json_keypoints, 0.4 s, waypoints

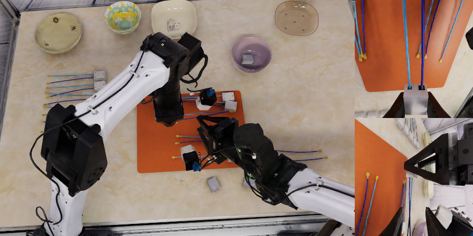R 276 -20 125, 65 64 -41, 49 6 87, 33. L 305 65 102, -15 3 -99, -98 -15 14, 24. Camera 6 12 853, 37 4 -93, 1 -100 -4
{"right": {"points": [198.4, -96.1, 174.9, 263.4, -21.2, 102.3, 289.3, -17.9, 148.3]}, "left": {"points": [322.4, 61.8, 221.0, 283.0, 61.7, 105.5, 326.3, 68.5, 99.2]}}

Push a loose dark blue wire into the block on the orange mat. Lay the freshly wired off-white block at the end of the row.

{"right": {"points": [238.7, -110.8, 184.0, 278.9, -51.3, 84.1, 320.1, -45.9, 118.5]}, "left": {"points": [317.9, 87.7, 220.6, 294.0, 81.9, 102.7, 311.0, 92.2, 100.5]}}
